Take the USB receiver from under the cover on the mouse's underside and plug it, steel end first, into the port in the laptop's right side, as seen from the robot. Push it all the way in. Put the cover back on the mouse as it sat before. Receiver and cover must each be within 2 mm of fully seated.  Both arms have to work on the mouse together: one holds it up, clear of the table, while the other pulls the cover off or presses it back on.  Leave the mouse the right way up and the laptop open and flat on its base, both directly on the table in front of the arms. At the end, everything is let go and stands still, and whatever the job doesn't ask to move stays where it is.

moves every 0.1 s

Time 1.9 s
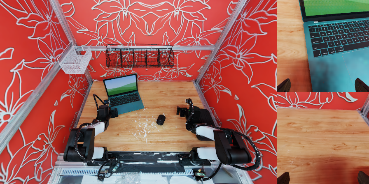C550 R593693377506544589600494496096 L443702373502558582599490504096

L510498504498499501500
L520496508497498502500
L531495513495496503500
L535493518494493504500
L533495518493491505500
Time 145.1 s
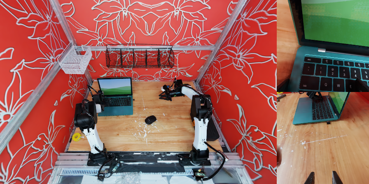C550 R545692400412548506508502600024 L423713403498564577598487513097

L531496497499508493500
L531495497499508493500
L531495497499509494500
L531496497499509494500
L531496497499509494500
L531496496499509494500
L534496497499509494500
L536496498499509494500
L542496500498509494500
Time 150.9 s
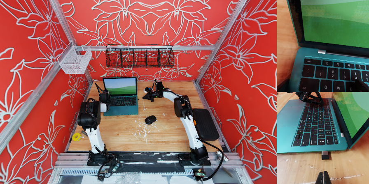C550 R509709409410544499500501600000 L435713405498565576598487513097

L531495504501509494500
R499501500 L531495504501509494500
R496502501 L531495504501509494500
R492504501501499499500 L531495504501509494500
R488506502 L531495504501509494500
R490506500502499499500 L531495504501509494500
R491506499 L531495504501509494500
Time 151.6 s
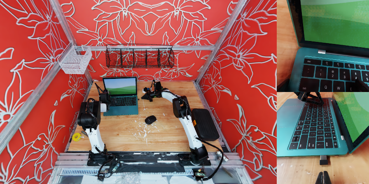C550 R506710410410544499499499600000 L435713405498565576598487513097

R493506500 L531495504501509494500
R494507502501500499500 L531495504501509494500
R493507502 L531495504501509494500
R493506501 L531495504501509494500
R493504501 L531495504501509494500
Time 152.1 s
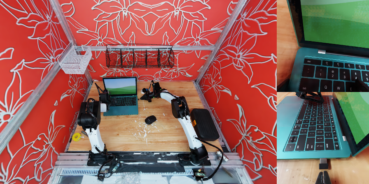C550 R504713410411545499498499600000 L435713405498565576598487513097

R494502501 L531495504501509494500
R497501501 L531495504501509494500
L531495504501509494500
L531495504501509494500
L531495504501509494500
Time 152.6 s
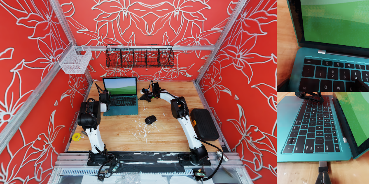C550 R502713410411545499498498600000 L435713405498565576598487513097

L531495504501509494500
L531495504501509494500
L531495504501509494500
L531495504501509494500
R499501500 L531495504501509494500
R498502500 L531495504501509494500
R498502500 L531495504501509494500
R497502499 L531495504501509494500
R496501499 L531495504501509494500
R496501499 L531495504501509494500
R497501499 L531495504501509494500
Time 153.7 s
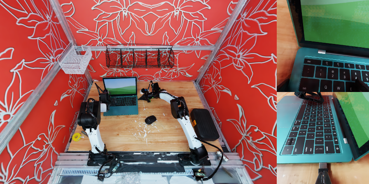C550 R501713410411545499499498600000 L435713405498565576598487514097

R498501500 L531495504501509494500
L531495504501509494500
L531495504501509494500
L531495504501509494500
L531495504501509494500
L531495504501509494500
L531495504501509494500
L531495504501509494500
R499499499 L531495504501509494500
R499498499 L531495504501509494500
R498498499 L531495504501509494500
R498497499 L531495504501509494500
R498496499 L531495504501509494500
R498496499 L531495504501509494500
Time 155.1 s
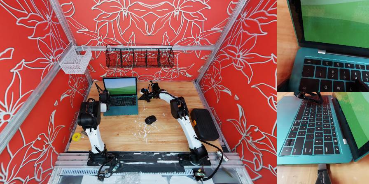C550 R501713410411545500499498600000 L435713405498565576598487514097

R498497499 L531495504501509494500
R498497498 L531495504501509494500
R498497498 L531495504501509494500
R498498498 L531495504501509494500
R498498498 L531495504501509494500
R498498498 L531495504501509494500
R499498498 L531495504501509494500
R499498498 L531495504501509494500
R499498498 L531495504501509494500
R499498498 L531495504501509494500
R499498498 L531495504501509494500
R499498498 L531495504501509494500
R499498498 L531495504501509494500
R499498499 L531495504501509494500
R499498499 L531495504501509494500
R499498499 L531495504501509494500
R499498499 L531495504501509494500
R499498499 L531495504501509494500
R499498499 L531495504501509494500
R499498499 L531495504501509494500
L531495504501509494500
L531495504501509494500
L531495504501509494500
L531495504501509494500
R498498499 L531495504501509494500
R497498499 L531495504501509494500
R497497498 L531495504501509494500
R496497498 L531495504501509494500
R495497498 L531495504501509494500
R494496497 L531495504501509494500
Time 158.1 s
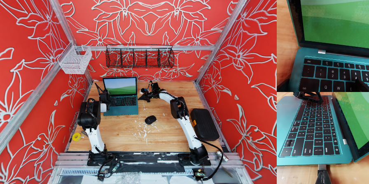C550 R501713410411546500499499600000 L435713405498565576598487514097

R494496498 L531495504501509494500
R494497498 L531495504501509494500
R494496498 L531495504501509494500
R494496498 L531495504501509494500
R494496498 L531495504501509494500
R494497498 L531495504501509494500
R495496498 L531495504501509494500
R495496498 L531495504501509494500
R494496498 L531495504501509494500
R494495498 L530495504501509494500
R494494497 L531495504501509494500
R494494497 L531495504501509494500
